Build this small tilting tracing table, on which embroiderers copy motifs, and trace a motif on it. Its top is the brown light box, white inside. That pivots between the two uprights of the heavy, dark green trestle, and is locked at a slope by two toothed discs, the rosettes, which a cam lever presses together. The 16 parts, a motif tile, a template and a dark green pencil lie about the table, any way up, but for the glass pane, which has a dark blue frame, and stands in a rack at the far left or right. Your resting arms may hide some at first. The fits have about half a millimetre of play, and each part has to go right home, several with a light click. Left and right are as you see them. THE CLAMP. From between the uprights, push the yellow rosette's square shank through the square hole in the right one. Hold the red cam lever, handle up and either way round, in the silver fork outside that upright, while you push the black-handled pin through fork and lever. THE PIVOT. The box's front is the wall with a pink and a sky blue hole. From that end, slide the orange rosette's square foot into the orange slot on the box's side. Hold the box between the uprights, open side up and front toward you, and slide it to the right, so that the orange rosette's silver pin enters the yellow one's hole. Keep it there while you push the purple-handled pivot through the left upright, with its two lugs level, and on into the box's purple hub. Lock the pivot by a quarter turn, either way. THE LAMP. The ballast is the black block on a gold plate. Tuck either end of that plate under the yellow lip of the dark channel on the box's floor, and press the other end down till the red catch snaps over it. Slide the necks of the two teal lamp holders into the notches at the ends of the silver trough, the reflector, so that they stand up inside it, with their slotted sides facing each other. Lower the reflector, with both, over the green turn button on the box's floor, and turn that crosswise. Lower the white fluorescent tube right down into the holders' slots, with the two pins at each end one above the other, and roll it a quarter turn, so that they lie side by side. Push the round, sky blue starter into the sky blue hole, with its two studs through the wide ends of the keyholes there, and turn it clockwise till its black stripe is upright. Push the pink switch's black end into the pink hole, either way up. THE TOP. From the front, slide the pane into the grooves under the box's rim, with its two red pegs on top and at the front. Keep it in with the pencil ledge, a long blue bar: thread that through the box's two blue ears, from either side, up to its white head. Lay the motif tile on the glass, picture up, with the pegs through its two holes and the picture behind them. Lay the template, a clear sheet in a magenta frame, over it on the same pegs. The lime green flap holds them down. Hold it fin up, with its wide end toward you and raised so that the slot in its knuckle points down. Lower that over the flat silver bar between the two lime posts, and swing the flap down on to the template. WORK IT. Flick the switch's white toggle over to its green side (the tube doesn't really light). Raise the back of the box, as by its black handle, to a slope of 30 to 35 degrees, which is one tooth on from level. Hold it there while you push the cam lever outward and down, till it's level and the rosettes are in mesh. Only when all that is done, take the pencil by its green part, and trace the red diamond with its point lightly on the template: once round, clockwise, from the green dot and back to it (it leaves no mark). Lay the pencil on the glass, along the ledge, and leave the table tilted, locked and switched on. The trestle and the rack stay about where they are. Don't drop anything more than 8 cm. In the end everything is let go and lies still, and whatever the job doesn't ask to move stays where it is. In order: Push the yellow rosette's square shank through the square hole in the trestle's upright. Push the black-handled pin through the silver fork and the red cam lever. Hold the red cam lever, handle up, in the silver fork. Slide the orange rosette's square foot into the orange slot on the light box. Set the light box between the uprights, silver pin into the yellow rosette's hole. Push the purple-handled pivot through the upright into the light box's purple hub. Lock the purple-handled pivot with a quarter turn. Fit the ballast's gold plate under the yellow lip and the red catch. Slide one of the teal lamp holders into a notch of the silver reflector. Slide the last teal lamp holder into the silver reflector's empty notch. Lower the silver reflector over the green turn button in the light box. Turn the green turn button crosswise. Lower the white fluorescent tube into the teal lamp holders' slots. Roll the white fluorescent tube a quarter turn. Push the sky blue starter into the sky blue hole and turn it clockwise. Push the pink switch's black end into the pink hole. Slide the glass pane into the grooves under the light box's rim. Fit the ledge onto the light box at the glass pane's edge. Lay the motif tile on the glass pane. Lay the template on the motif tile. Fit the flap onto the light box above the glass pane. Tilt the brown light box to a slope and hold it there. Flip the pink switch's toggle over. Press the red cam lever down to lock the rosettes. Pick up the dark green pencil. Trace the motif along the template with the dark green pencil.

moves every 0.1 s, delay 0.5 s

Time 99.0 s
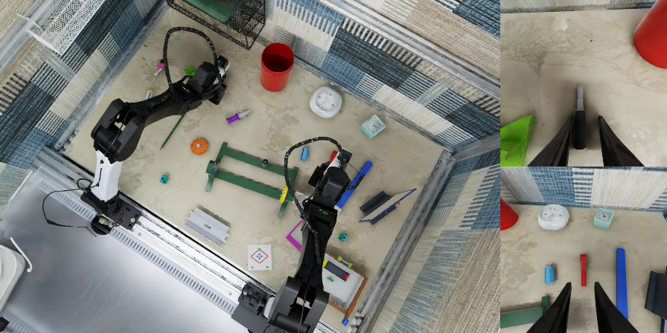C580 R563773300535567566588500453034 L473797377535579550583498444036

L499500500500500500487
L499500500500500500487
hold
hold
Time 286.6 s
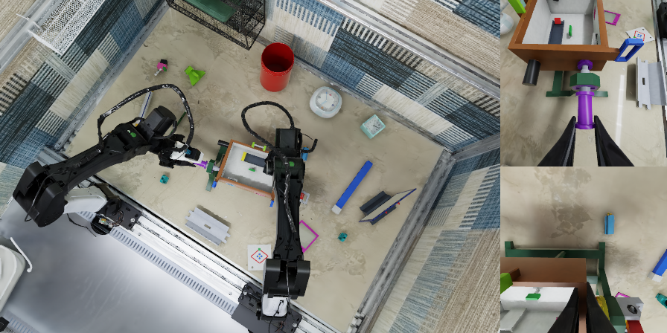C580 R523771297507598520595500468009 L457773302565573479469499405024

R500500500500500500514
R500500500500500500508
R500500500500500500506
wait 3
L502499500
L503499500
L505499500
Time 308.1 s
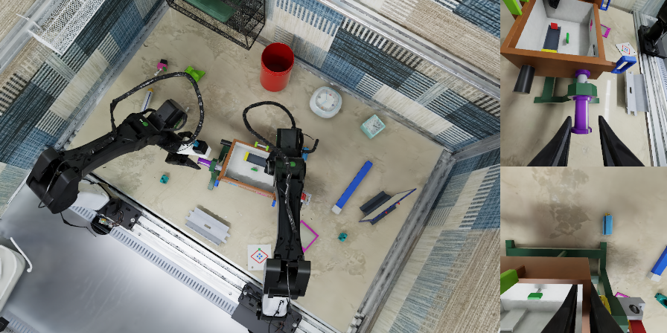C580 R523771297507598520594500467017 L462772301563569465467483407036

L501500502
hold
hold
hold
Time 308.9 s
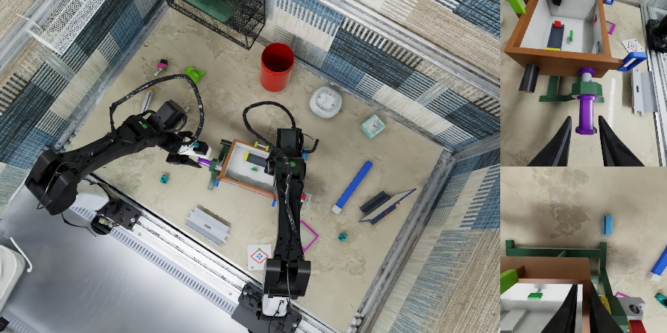C580 R523771297507598520594500467017 L462773302563571469468487406036

L500500500500501500477
hold
hold
hold
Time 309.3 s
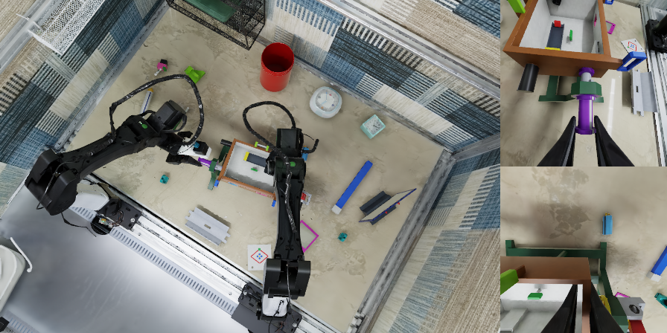C580 R523771297507598520594500467017 L462773302563571469468487406024

hold
L499500498496500501490
L499500497493500503490
L499500496490501504490
L500500495489501504490
L499500495487501503490
L500500494487501503490
L500500495487501503490
L500500494487501503490
L500500494487500503490
L500500495487500503490
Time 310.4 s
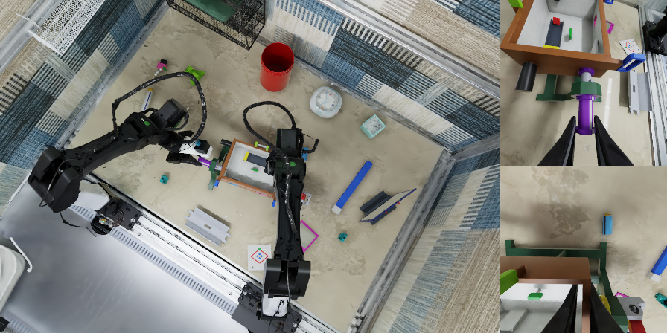C580 R523771297507598520594500467017 L462773302561571465469482407024

L500500495486500503490
L500499495486500503490
L500499495486500503490
L500499495487500503490
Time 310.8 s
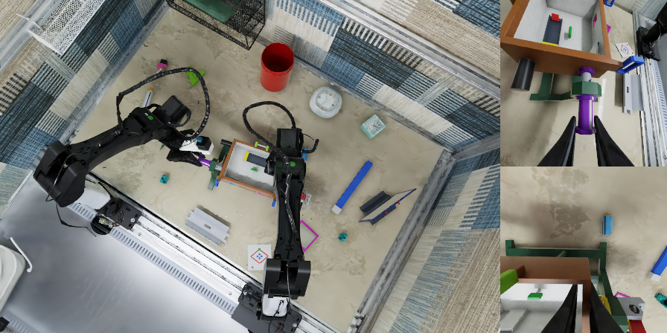C580 R523771297507598520594500467017 L462773302559570459469473409024

L501499495487500503490
L500499495486500503490
L500499495486500503490
L500499495486500502490
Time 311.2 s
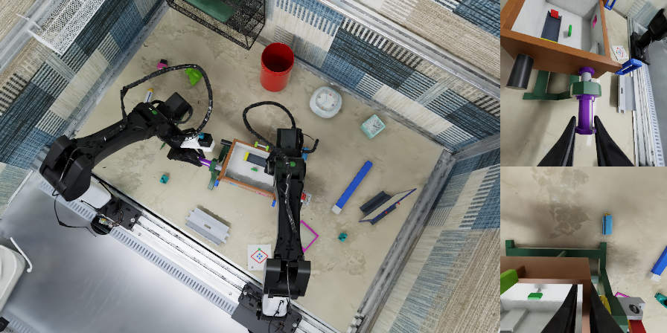C580 R523771297507598520594500467017 L462773302556568453471463412024

L500499495486500503490
L500499495486500503490
L500498495486500503490
L500498495486500503490
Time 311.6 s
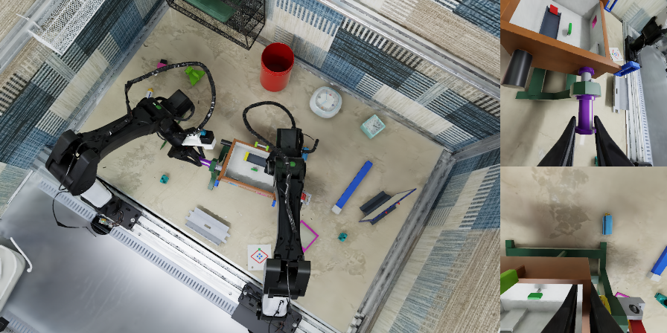C580 R523771297507598520594500467017 L462773302554565447472455416024

L500498495486499503490
L500498495485499503490
L500498495485499503490
L500498495485499503490
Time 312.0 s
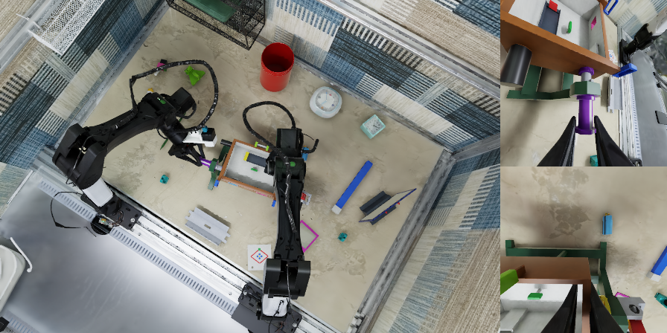C580 R523771297507598520594500467017 L462773302552562442473448419024

L500498495486499503490
L500498495486499503490
L501499496486499503490
L502500497487499503490
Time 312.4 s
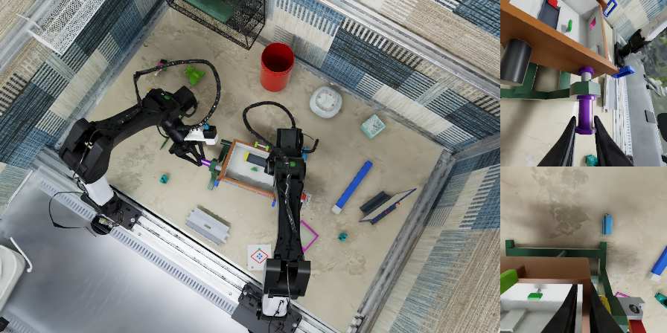C580 R523771297507598520594500467017 L462773302550559437474440424024

L502500498489499503490
L502500498492499502490
L502500498494498501490
L502500498494498500490
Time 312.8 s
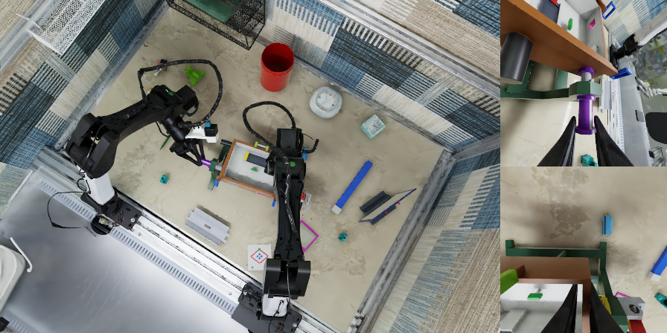C580 R523771297507598520594500467017 L462773302549555432476433429024

L502500498494498500490
L502500498494498500490
L502500498495499500490
L502500498497499500490
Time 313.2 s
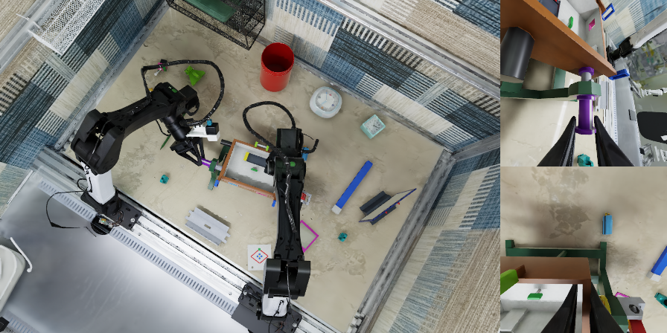C580 R523771297507598520594500467017 L462773302547552429477429433024

hold
hold
hold
hold
hold
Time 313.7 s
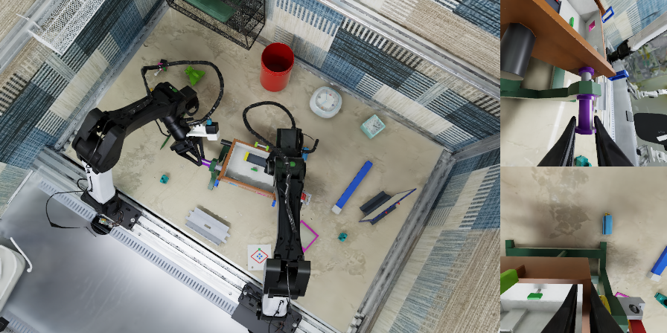C580 R523771297507598520594500467017 L462773301548549427479426436024

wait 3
L501500500500500500514
L501500501500500499511
L501500501500500499510
L497501500
L496501499
L496500499
L496500499
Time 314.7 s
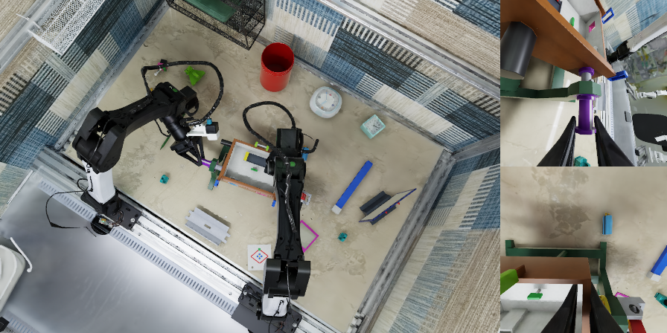C580 R523771297507598520594500467017 L462773302550548428478426436035

L496500499
L496500499
L497501499
L497501499
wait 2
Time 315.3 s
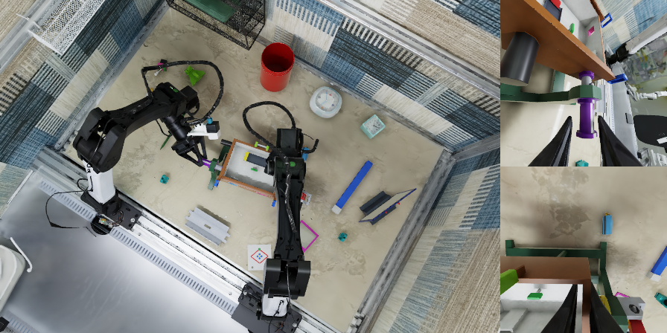C580 R523771297507598520594500467017 L463773302550547427478426437035

hold
hold
hold
R500491498 L495494508500500500535
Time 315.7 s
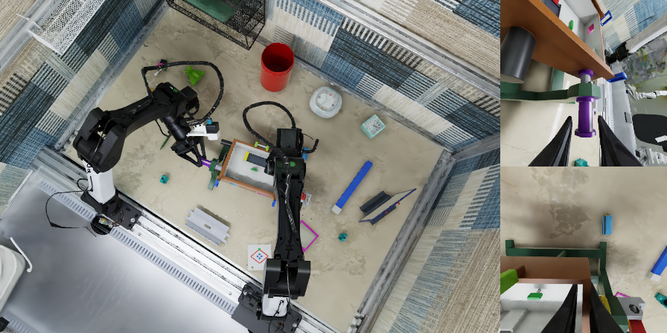C580 R523771297507598520594500467017 L462773301549548427478425437035

R499482496 L490489515500500500535
R500473493 L483491518501498505518
R501467492501500501500 L476497516500496512500
R509464483504498502500 L474504507500495517500
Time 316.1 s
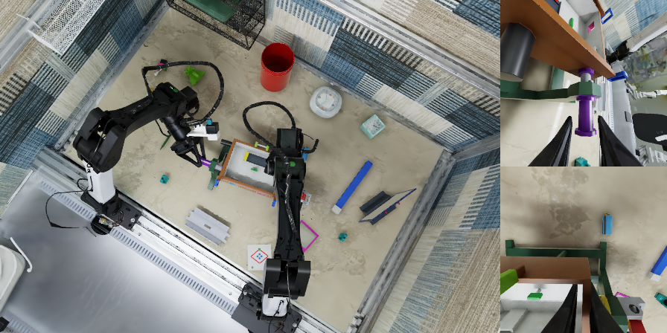C580 R523771297507598520594500467017 L462773301548548427479426437035

R516461476507497503500 L476505503501494518500
R523458470509496504500 L478505501502493518500
R527463465510496503500 L477504501503491517500
R531473462508495501500 L479504504504490517500
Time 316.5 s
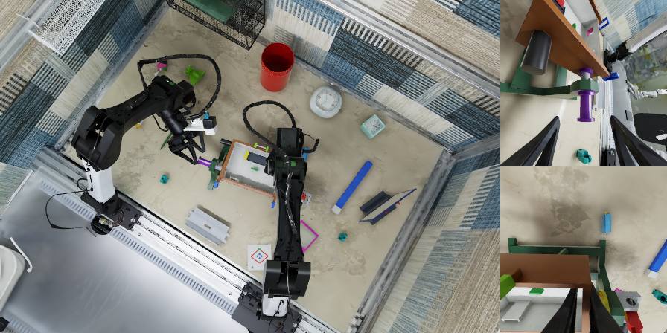C580 R523767296506598518594500467017 L458771306548551429481426435069

R529481461507494500500 L480506505505490516500
R522488474506495499500 L486505505504492512500
R520488473508495498500 L486506505504491511500
R520488469510494497500 L486506506505490512500
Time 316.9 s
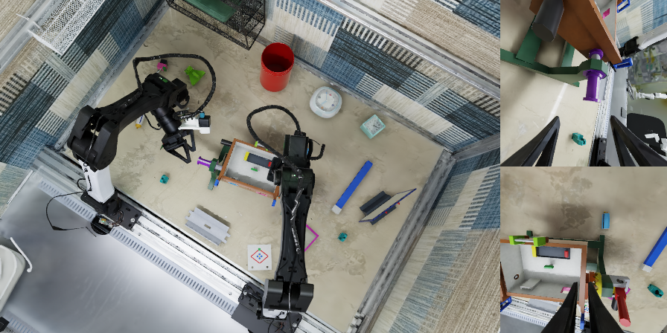C580 R524757291499597526595508471017 L453773306542557430495424435069

R521486462512494497500 L483506506506489513500
R521485471511496496500 L487504507506491510500
R516487471513494494500 L486505508506490511500
R513492468514493493500 L484507508506488513500
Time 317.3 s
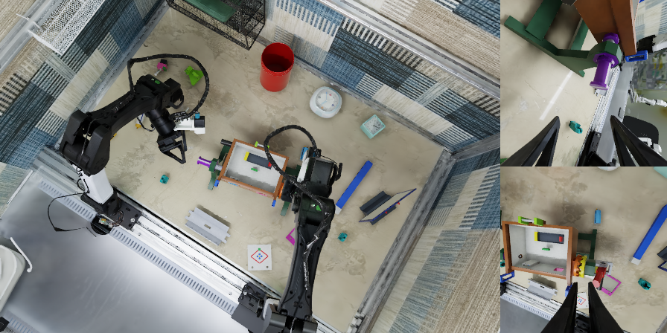C580 R530750280494594534596515476017 L447774307538565434511426433069

R512496463514493493500 L482508507506488513500
R512493468515494492500 L479508509508485515500
R509494475515493491500 L477509511509483517500
R507499486510495493500 L475510512510480518500
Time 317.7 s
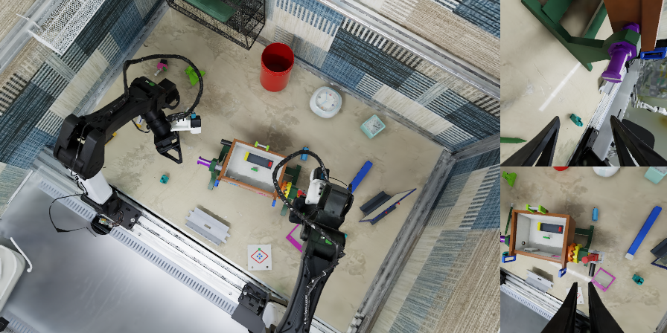C580 R534745269492590543597518482017 L443776307535571439524430432069

R508501495505497494500 L474510514510479519500
R509501501502499495500 L474510515511478518500
R511503501501501496500 L474510516511477518500
R511504500500502497500 L474510515512476517500
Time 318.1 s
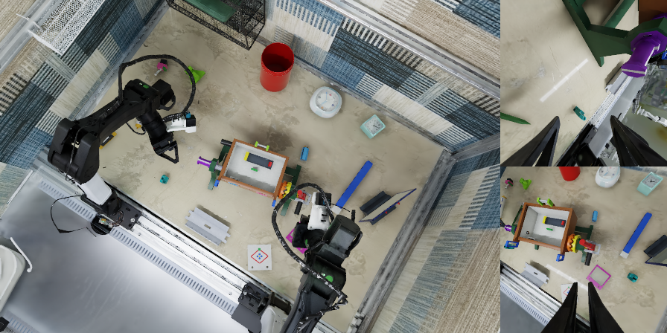C580 R535743256491582557598516492017 L437778308529579446542439433069

R511504500500502497500 L474509516513476517500
R510504500500502497500 L474509516513475516500
R507503500 L474508517514475515500
R505502500 L474508517514474515500
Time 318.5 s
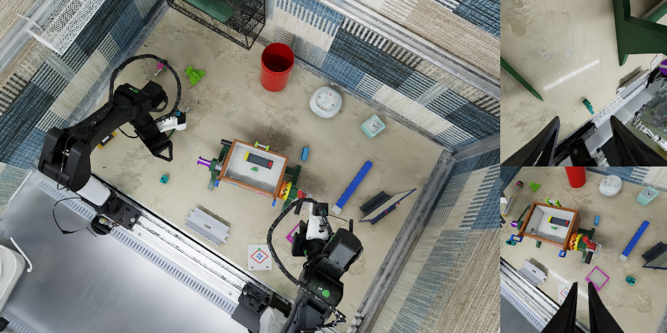C580 R534742255491579560599514497017 L430780310524586455561451438069

R504501499 L474507518514474514500
R503501499 L475506518515474513500
R502501499 L474506518515473513500
L474505518516473512500
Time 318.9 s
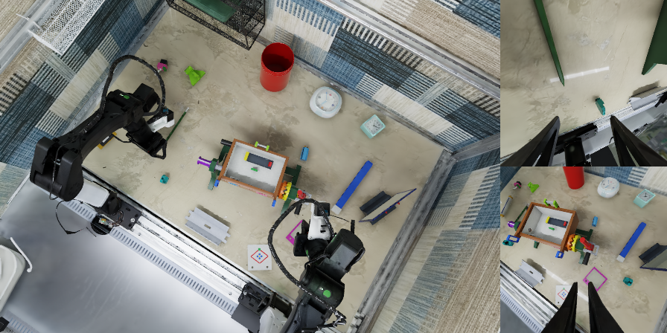C580 R536743255492579561599512497017 L421783312516594469582470451069

L474505518517473511500
L473504518517473511500
L473503518517473510500
L474502519518472510500
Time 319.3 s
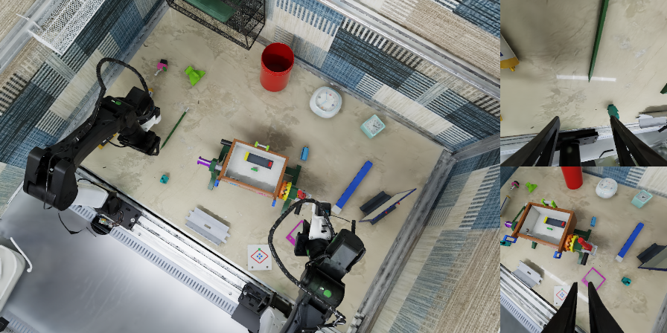C580 R537743255494579561599511496017 L414784314508598481594486468069

L474502518519472509500
L474501517519472509500
L473500518520472508500
L472499518520472507500
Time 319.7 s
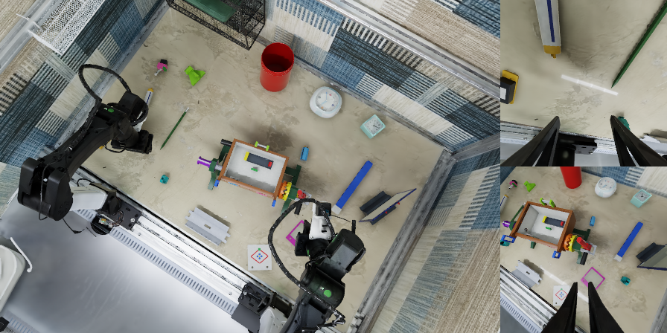C580 R537743255494579561599511495017 L407786316501600491599497486069

L472499517520472507500
L473498516521472507500
L473497516521473507500
L474497515521474506500
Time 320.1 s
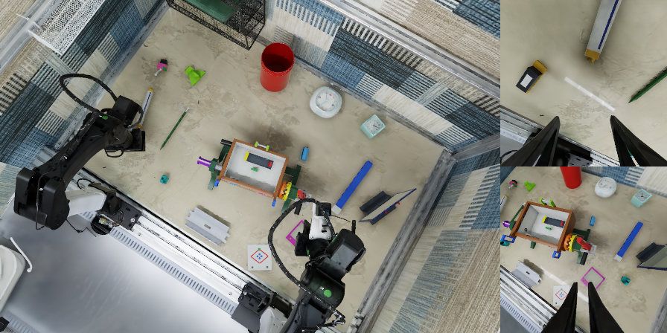C580 R537743255494579561599511495017 L400786318492600504599507513069

L474496515521474505500
L476496514520476505500
L477495514519478504500
L479496513518480504500
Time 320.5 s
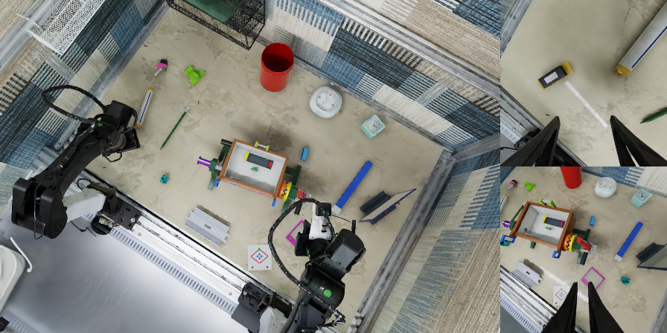C580 R537743255494579561599511495017 L393787319484598513594511533069

L480496512517482504500
L482496511516483504500
L483496511516484503500
L486496510513488503500
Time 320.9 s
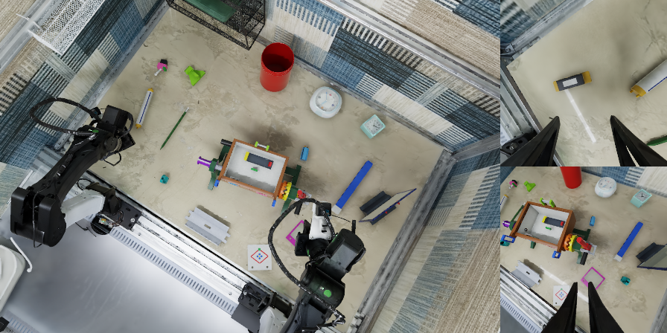C580 R537743255494579561599511495017 L387787320475594522583509555069

L488498510512490502500
L489500511510492502500
L488502511510492502500
L488502512510493502500
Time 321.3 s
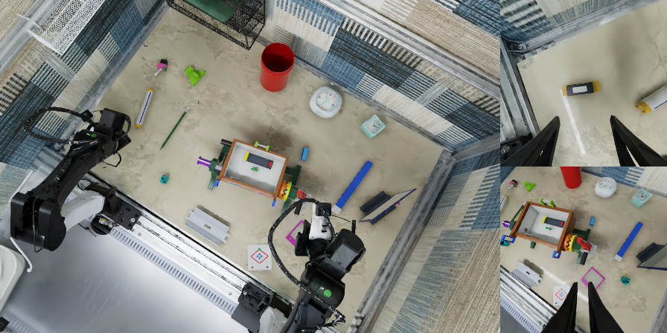C580 R537743255494579561599511495017 L383787321470592527575505566069

L490501511509494502500
L492499510508495503500
L493498509507496503500
L494498508506496503500
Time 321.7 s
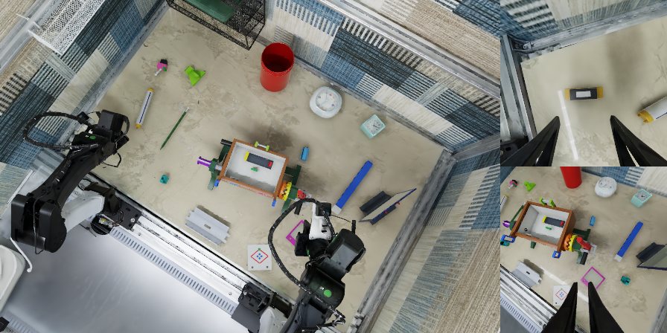C580 R537743255494579561599511495017 L381788321468590529571503570069

L494499507506496502500
L494499506506496502500
L495499505505497502500
L496498504504498501500
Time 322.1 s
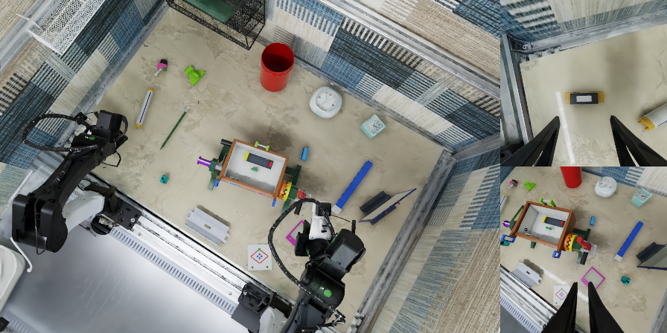C580 R537743255494579561599511495017 L380788322468590530570501572069

L498497503503498501500
L499498502
hold
hold
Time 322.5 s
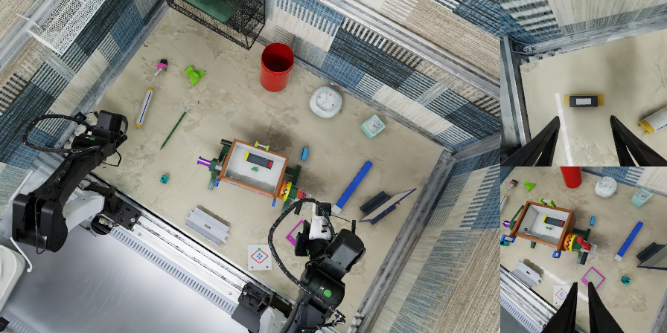C580 R537743255494579561599511495017 L379789323466588532569500573069

hold
hold
hold
hold
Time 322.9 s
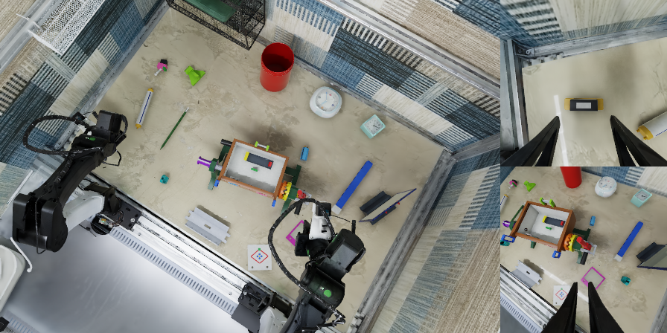C580 R537743255494579561599511495017 L378788324464587534567499574069

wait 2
L498507501
L495513502499501499500
L495517502
L496515503
L500512505499503499500
L500510507499503498500
L500509505499502498500
L500510504499502498500
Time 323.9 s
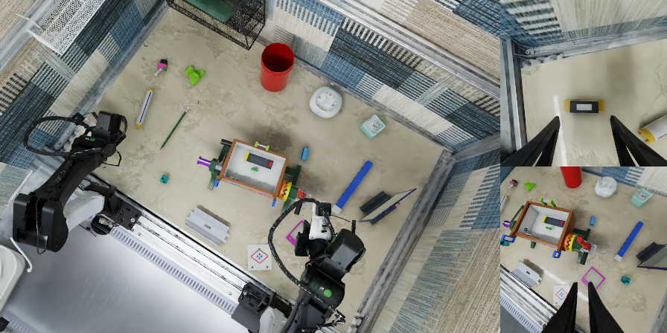C580 R537743255494579561599511495017 L377790324463587534566499575069

L501511503499502498500
L500512503498502498500
L499512503498502498500
L500509503499502498500
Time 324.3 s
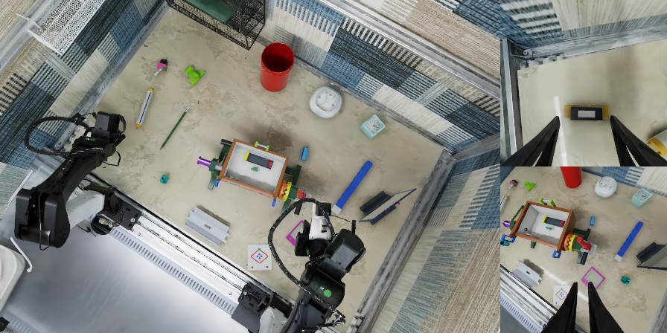C580 R537743255494579561599511495017 L375792325463586534566499575069

L502507502499502498500
L503506502499502498500
L503506501499502498500
L503505500498502498500
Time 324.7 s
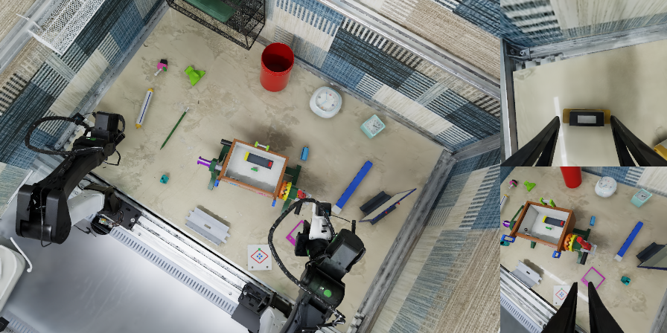C580 R537743255494579561599511495017 L374794326463586534567500575069

L503505499498502498500
L502504499
L501503500
hold
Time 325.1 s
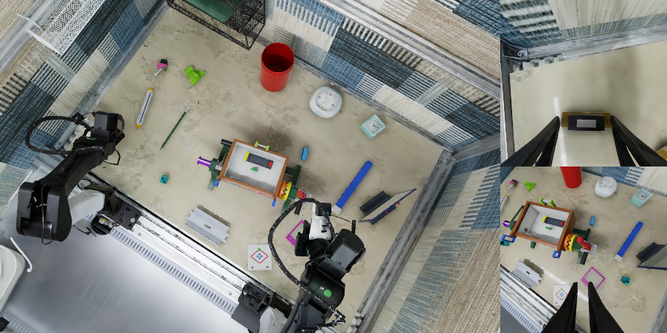C580 R537743255494579561599511495017 L374795326463586535567499574069

hold
hold
hold
L500500500500499500460
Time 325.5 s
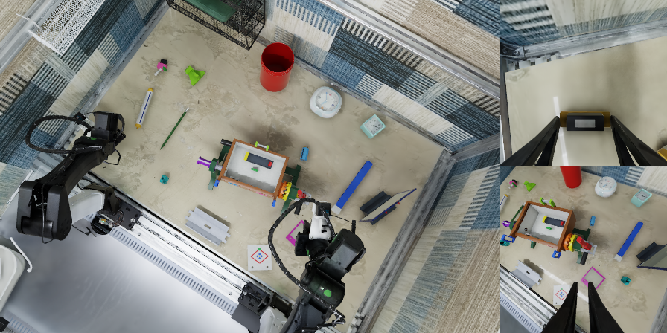C580 R537743255494579561599511495017 L375796326465587534568499573069

L500500500500499500460
L500500500500499500460
L500500500500500500460
L500500500500500500460
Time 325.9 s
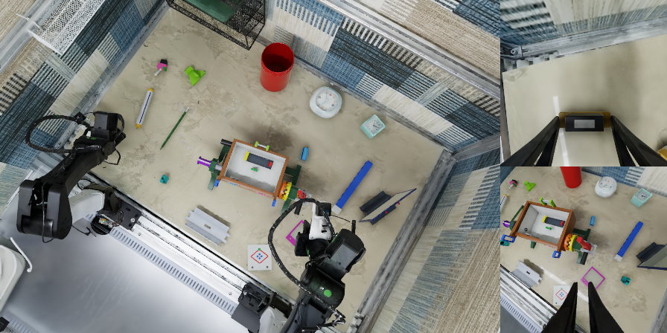C580 R537743255494579561599511495017 L375796326465587534568499573069

L500500500500500500460
hold
hold
hold
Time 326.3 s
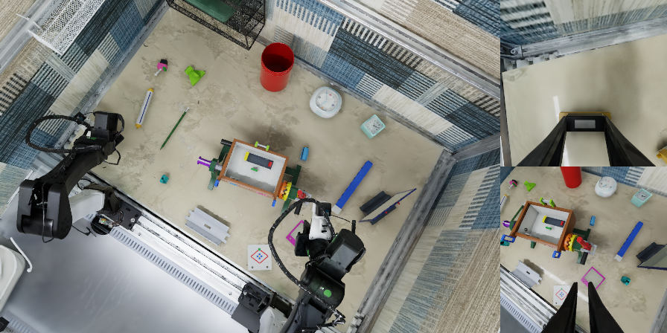C580 R537743255494579561599511495017 L375796326465587534568499573049

hold
L500489500
L500479501
L509464514502505501490
L519452529504509501490
L530447538505514502490
L535449539504517503490
L538455535503518504490
L540457534503518504490
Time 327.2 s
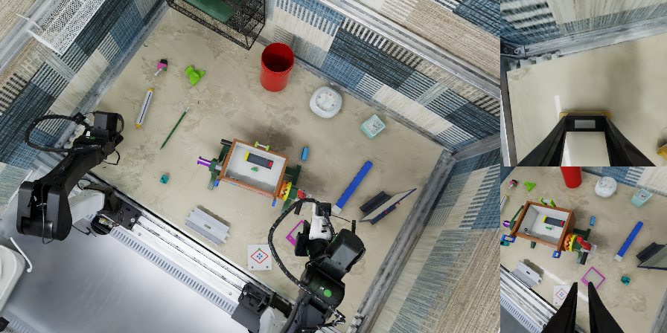C580 R537743255494579561599511495017 L375794326465588533568500573049

L544456532504519505490
L546455532505519505490
L549455529506518504490
L550456527507517504490
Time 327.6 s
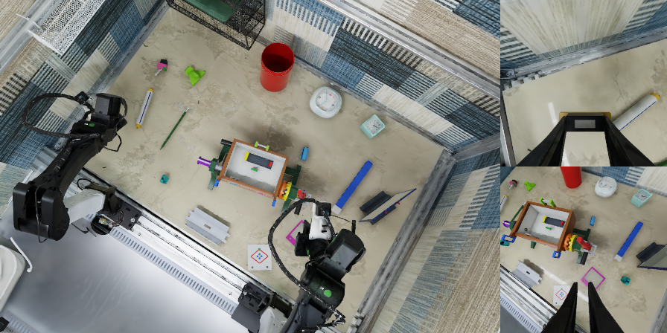C580 R537743255494579561599511495017 L385779339471585544577494563049

L553457523509516503490
L554457520510515502490
L556456516511514499490
L557455514513513497490
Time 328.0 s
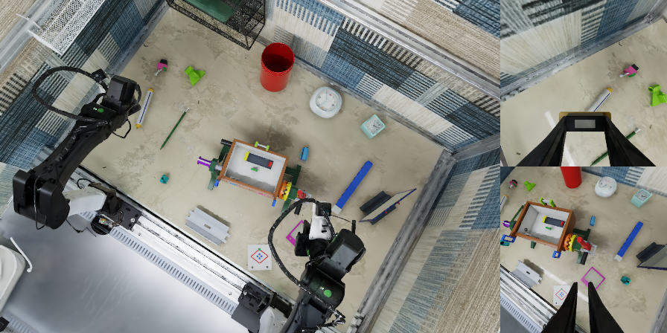C580 R537743255494579561599511495017 L400766351480583553589493546049

L558454509515510492490
L558454507517508489490
L557453504518505483490
L555452503518502479490
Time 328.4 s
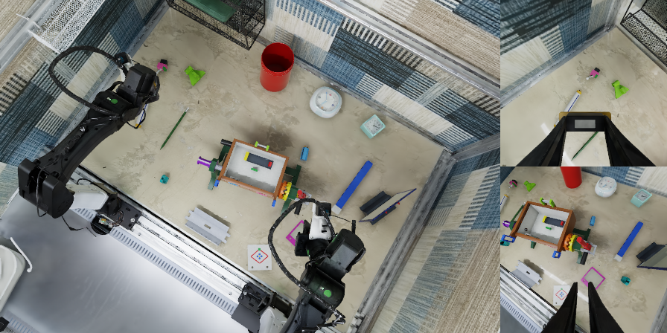C580 R537743255494579561599511495017 L421753359492577563596489526049

L551457499514502480490
L549462497511502482490
L547466495508503484490
L534473497506501488490
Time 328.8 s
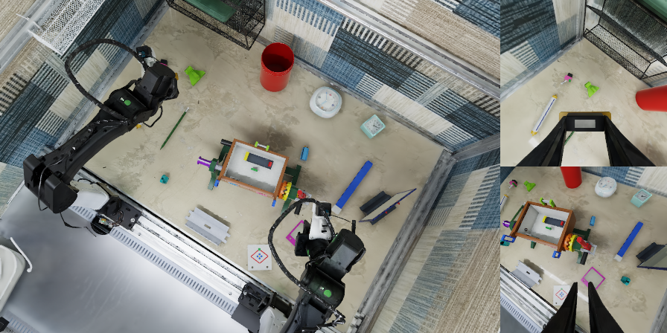C580 R537743255494579561599511495017 L438744359505571570597481513049

L533477494503502491490
L536478490502504493490
L541480485500506494490
L532485486500505496490
